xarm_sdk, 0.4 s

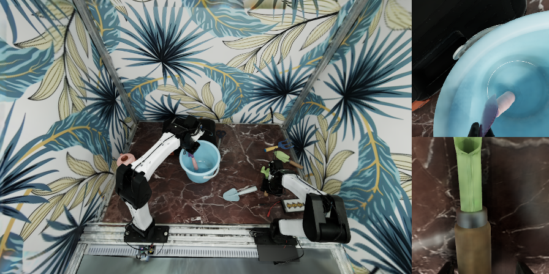R 218 -321 16, 10 -5 -99, -30 -95 2, 52. L 378 110 198, 37 -13 -92, -60 -79 -13, 4. Camera -97 47 886, 62 -1 -78, 1 -100 3
right.set_servo_cartesian([218.3, -320.8, 16.2, 178.8, -6.4, -17.2])
right.set_gripper_position(472)
left.set_servo_cartesian([377.5, 110.2, 197.6, -172.3, -21.6, -40.2])
left.set_gripper_position(35)

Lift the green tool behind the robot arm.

right.set_servo_cartesian([230.7, -321.0, 12.0, 179.5, -9.2, -16.5])
right.set_gripper_position(399)
left.set_servo_cartesian([384.0, 111.0, 180.8, -171.2, -22.8, -40.8])
left.set_gripper_position(0)
